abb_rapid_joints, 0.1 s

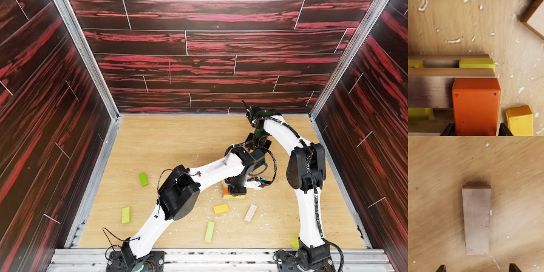R joints 16 132 118 -76 0 47, 430 -178 77, 0 0 -100, -51 -86 0, 48. L joints -56 133 116 -73 1 34, 251 -67 62, 0 1 -100, -100 0 0, 34. Camera -109 62 881, 62 0 -78, 0 -100 0
T_ROB_R: MoveAbsJ [15.7,131.8,118.2,-75.7,0.3,46.9], vmax, fine, tool0;
T_ROB_R: g_MoveTo 48.3;
T_ROB_L: MoveAbsJ [-56.3,132.6,115.8,-73.4,0.5,34.0], vmax, fine, tool0;
T_ROB_L: g_MoveTo 33.7;

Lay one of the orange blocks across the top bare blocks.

T_ROB_R: g_MoveTo 49.6;
T_ROB_L: MoveAbsJ [-56.5,132.4,118.6,-76.2,0.3,33.9], vmax, fine, tool0;
T_ROB_L: g_MoveTo 49.6;
